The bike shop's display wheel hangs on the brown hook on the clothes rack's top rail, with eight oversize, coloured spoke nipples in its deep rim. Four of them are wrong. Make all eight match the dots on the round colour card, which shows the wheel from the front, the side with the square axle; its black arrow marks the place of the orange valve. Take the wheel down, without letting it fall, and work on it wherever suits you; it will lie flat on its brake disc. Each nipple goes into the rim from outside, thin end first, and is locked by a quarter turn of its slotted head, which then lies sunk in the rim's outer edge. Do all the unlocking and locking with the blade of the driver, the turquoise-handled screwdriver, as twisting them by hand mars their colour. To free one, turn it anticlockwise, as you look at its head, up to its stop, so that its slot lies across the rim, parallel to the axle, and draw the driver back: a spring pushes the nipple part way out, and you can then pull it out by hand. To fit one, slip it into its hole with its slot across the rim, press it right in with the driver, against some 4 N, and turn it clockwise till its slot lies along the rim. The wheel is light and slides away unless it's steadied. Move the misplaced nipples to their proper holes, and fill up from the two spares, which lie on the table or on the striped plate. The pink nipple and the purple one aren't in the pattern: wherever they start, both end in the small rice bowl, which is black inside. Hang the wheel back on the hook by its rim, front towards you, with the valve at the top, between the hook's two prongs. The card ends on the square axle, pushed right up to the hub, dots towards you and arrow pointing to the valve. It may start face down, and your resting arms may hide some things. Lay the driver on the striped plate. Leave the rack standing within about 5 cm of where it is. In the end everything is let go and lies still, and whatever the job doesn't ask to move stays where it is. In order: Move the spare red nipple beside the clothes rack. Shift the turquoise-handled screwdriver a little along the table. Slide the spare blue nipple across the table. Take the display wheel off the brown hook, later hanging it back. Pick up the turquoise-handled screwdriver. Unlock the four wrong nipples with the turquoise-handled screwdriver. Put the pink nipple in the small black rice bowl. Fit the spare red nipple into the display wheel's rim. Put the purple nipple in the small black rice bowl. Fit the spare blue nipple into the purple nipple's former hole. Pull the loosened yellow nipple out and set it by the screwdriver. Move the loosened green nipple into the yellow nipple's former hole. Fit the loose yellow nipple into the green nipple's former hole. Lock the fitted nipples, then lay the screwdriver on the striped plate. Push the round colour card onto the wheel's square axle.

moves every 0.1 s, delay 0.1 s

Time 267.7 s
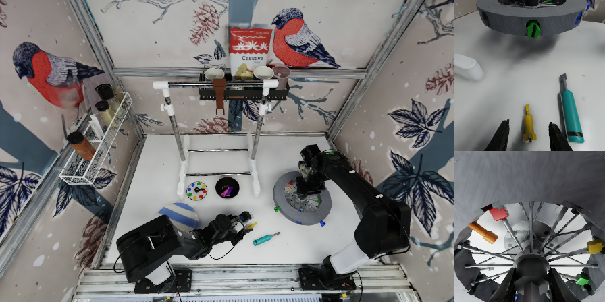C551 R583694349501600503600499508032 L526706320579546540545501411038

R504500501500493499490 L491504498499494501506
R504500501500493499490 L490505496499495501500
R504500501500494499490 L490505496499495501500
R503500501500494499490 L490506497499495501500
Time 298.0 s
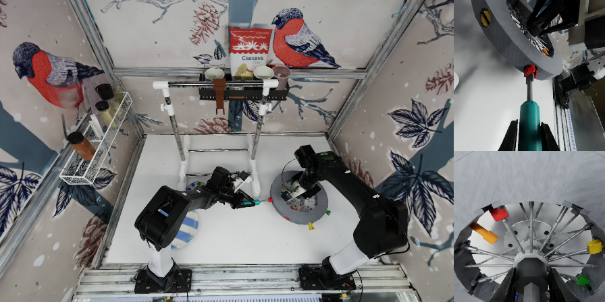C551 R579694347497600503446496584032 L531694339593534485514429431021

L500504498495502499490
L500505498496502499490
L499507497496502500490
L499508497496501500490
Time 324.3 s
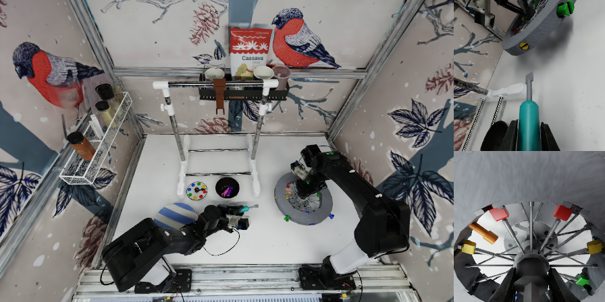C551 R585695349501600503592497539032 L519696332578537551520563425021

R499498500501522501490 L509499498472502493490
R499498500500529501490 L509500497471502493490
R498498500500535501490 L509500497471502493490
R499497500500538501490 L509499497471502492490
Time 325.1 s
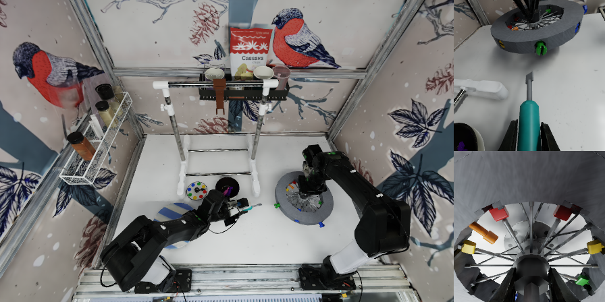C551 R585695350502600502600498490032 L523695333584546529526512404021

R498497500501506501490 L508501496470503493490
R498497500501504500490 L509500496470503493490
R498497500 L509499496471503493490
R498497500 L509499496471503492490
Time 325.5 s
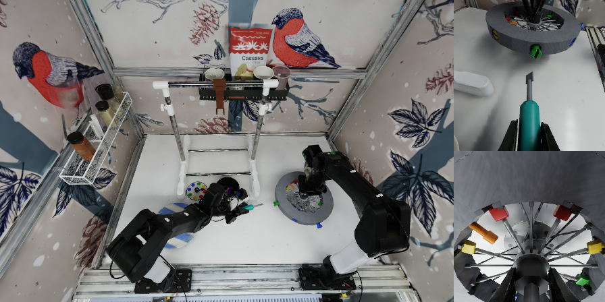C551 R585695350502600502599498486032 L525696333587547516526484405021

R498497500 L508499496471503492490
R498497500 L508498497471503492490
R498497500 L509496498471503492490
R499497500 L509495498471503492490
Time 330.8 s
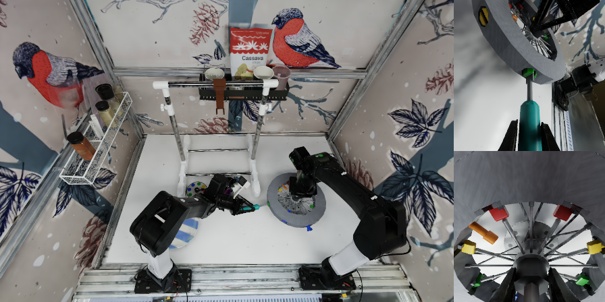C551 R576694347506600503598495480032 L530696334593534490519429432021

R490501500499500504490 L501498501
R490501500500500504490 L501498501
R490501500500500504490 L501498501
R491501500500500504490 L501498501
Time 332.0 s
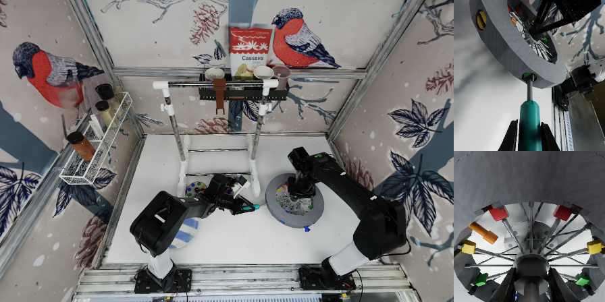C551 R574694347504600502598497480032 L530695334594534490519429432021

R498501500
R498501500
R498501500
R498501500
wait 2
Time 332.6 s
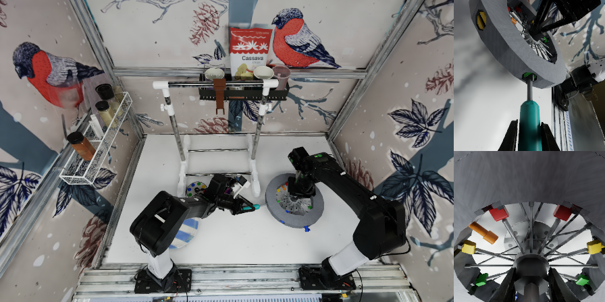C551 R574694347503600502598497480032 L530695334594534490519429432021

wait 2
L500500501508500501490
L500500501516500503490
L500500501523499504490
L500500500527498505490
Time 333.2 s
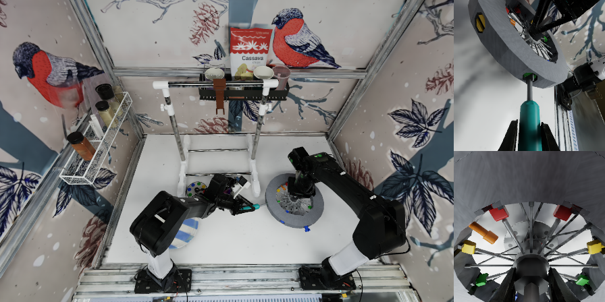C551 R574694347503600502598497480032 L530696335593536493519436426021

L499500499529498506490
R498499499 L499500499530498506490
R498499499 L499501499530498506490
R498499499 L499501499530498505490
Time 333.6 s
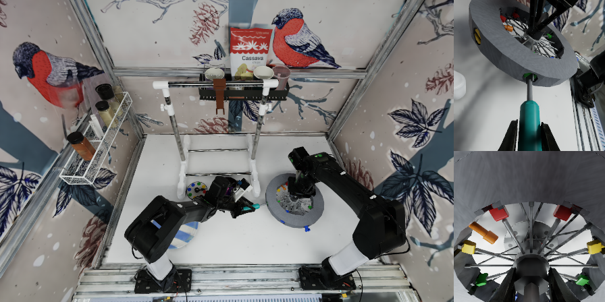C551 R574695347503600502598497480032 L531696335591542504523458412021

R498499499 L498501500531498505490
R498499499 L498500500531498505490
R498499499 L498500501531498505490
R498499500 L498500501530498505490
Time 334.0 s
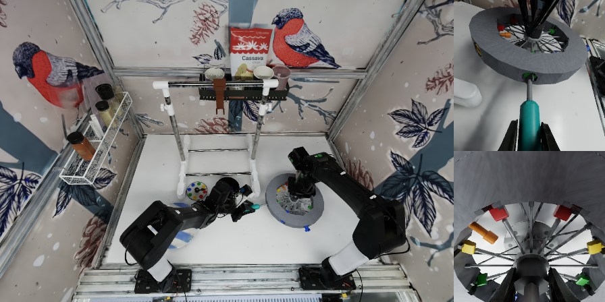C551 R574695347503600502598497480032 L531696334588544517525485404021

R498499499 L498499501530498505490
R498499499 L498499501530498505490
R498498499 L497499501530498505490
R498498499 L497498501530498505490
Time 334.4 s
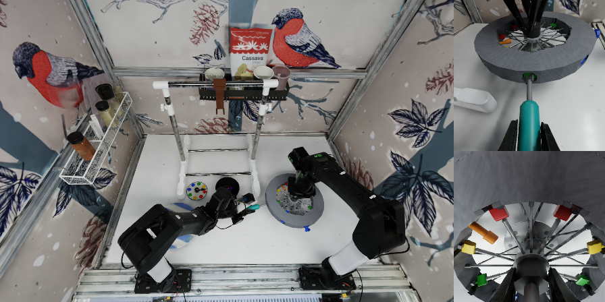C551 R574695347504600502598497480032 L531697335586543529526513404021

R498498499 L497498501530498505490
R498498499 L497498501530498505490
R498498499 L497498501530498505490
R498498500 L497498502530498505490
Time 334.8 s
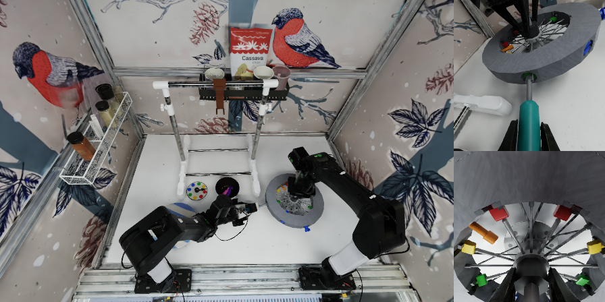C551 R574695347503600501598497480032 L530697335583538541525540412021

R498498500 L497498501530499504490
R499498499 L497498501529499504490
R499498499 L498497501529499504490
R499498499 L498497500529499505490
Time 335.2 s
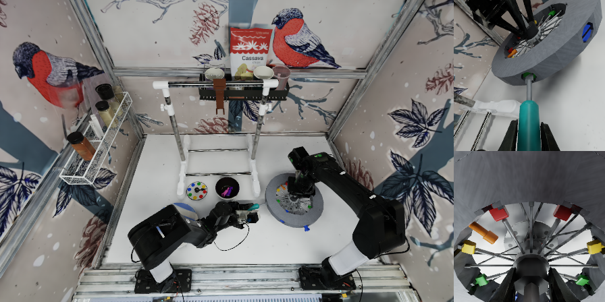C551 R574695348503600503598498480032 L530698336581529551523564427021

R499498498 L496497498521499504490
R499498498 L493497497513500502490
R499498497 L490497495507500501490
R500499497 L488499494504500500490
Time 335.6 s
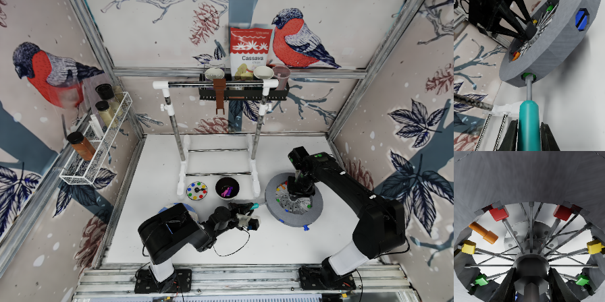C551 R573695348502600503598499480032 L529697336579523556521577439021

R501499498 L487500494
R503499498 L486501494
R505499499 L486501495
R506499500501501497490 L485502494
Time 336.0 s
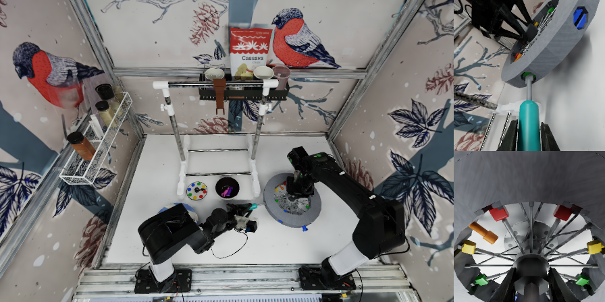C551 R572694347499600502598501481032 L528697335579521557521578441021

R507499501501501496490 L487503494
R509499501501501496490 L489503494
R510500501501501496490 L491504495
R509500502501501496490 L491504495
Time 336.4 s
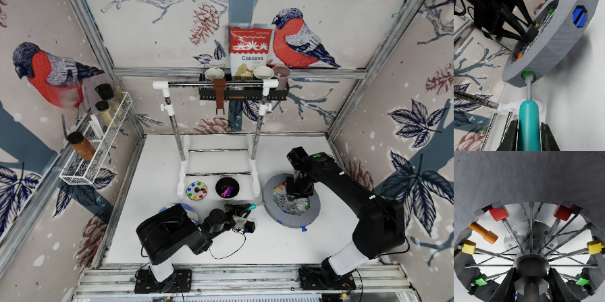C551 R571694347498600501598502481032 L527696335580521557521578441021

R509500502501501496490 L491504495
R509500502502501496490 L491504495
R508500502502501496490 L492503497
R507500502502501497490 L495503499
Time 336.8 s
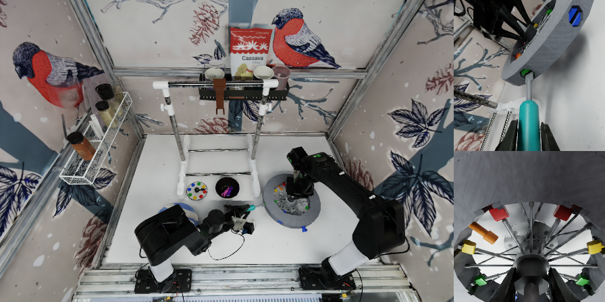C551 R571694346499600501598501481032 L525697333580522556520578441021

R506500502501501497490 L497501500
R505501501
R503501501
R502501500
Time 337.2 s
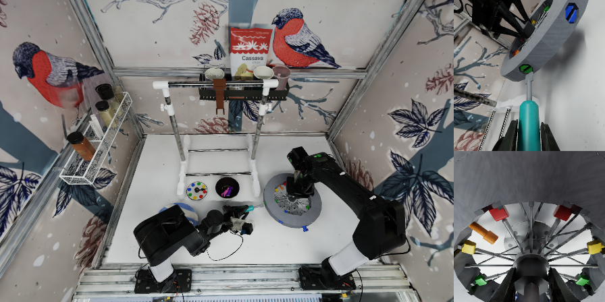C551 R572694347501600502598500481032 L524697333580522556520578440021

hold
hold
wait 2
R504501501 L494500499
R509501502 L487500498
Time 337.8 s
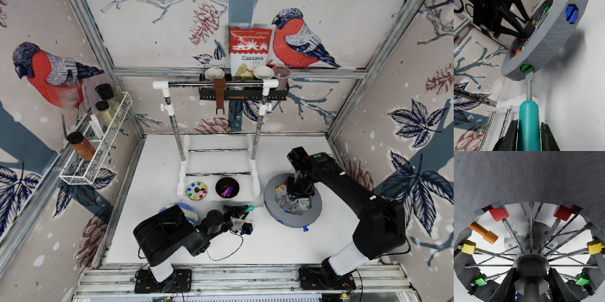C551 R573694347501600502598499481032 L524697333580522556520578441021

R521501505500507500490 L487500497493501499490
R530501506500513500490 L491500497488502497490
R529501506500518500490 L499500497481503496490
R524501504500521500490 L503505496475503496490
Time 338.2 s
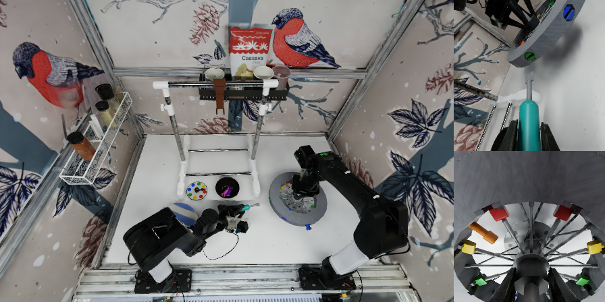C551 R582694349502600502595499468032 L519695333580523555523573436021

R512501502500519501490 L507508496471503496490
R504500500500516501490 L509507497470503496490
R499500499500521501490 L509508497469503496490
R498500499500527501490 L508508496468503496490
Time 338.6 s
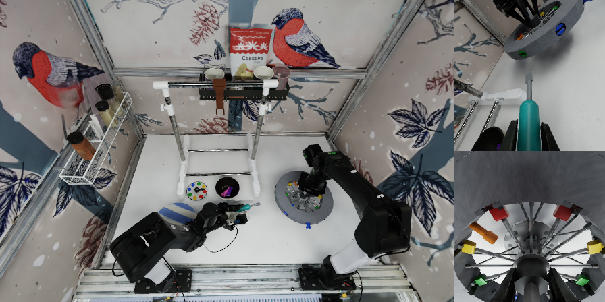C551 R586694350503600502587499450032 L521696334582532547525553419021

R498500499500533502490 L508507496468503495490
R498500499500536502490 L508505495468503495490
R498500499500538502490 L509504495469503495490
R498500499500538502490 L509502495469504495490
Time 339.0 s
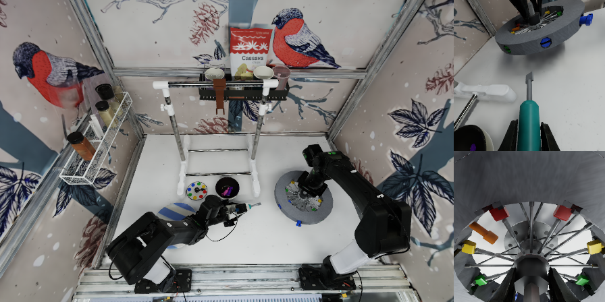C551 R586694350502600501566499425032 L522696334585540536527526407021

R498500498500539502490 L509502495469504494490
R498500498500539502490 L508503495469504495490
R498500498500539502490 L509506494468504495490
R497501498500539502490 L509507493468504496490
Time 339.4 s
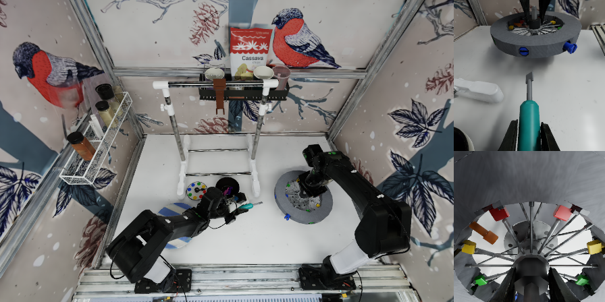C551 R587694350502600500534499406032 L524695334588542524527499404021

R497501498500539502490 L509506494468504495490
R497501498500539502490 L508505494468504495490
R497501498500532502490 L508504495468504495490
R497501498500525501490 L509503495468504495490
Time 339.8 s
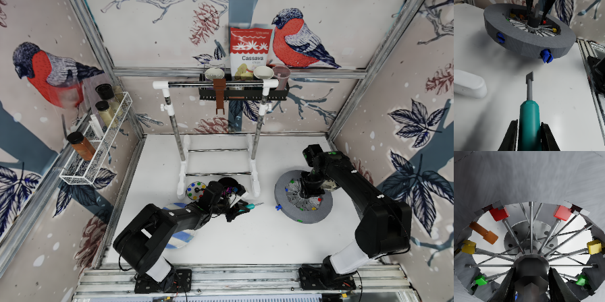C551 R587694350501600500498500400032 L525696334590542511525470408021

R497501498500515501490 L509501495469504494490
R497501498500508501490 L509501494469504494490
R497502498499503501490 L508501495469504494490
R497502498 L509500496470504494490
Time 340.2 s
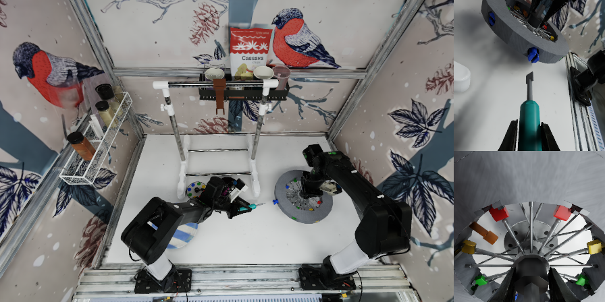C551 R587694350501600499485500401032 L527696334593537498521444420021

R497502498 L510499497478504496490
R497502498 L512499498486503497490
R497501498 L512497500492503497490
R497501498 L510499500496503498490
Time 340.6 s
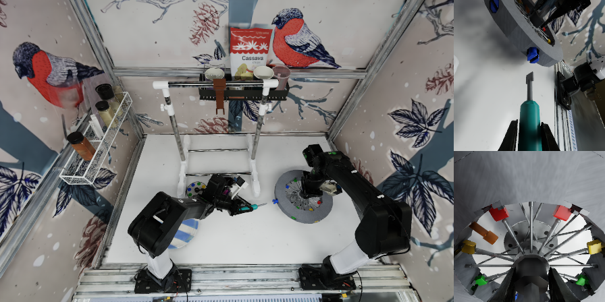C551 R587694350501600499485500401032 L529696335594534492520430432021

R497501498 L508500500498503498490
R498501498 L506500499499503499490
R499501499 L506500499499503499490
L506501499
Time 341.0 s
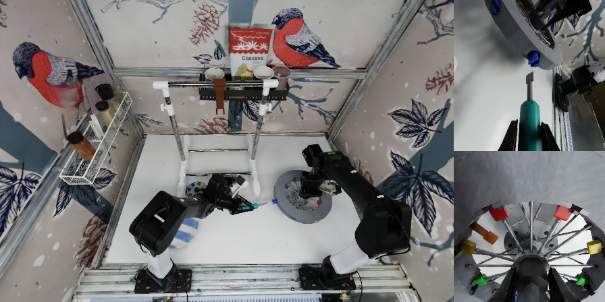C551 R586694350500600499485499401032 L529696335594533492519428433021

L506501499
L504502498
L503501498
hold
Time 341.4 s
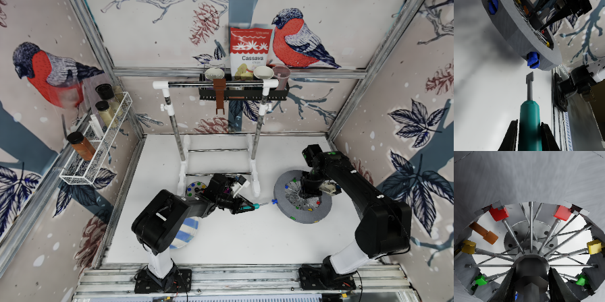C551 R586694350500600499485499401032 L530696335594533489518428433021

hold
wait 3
R498501499 L499498500
R496501498 L499495500
R494501498500499500490 L499495500
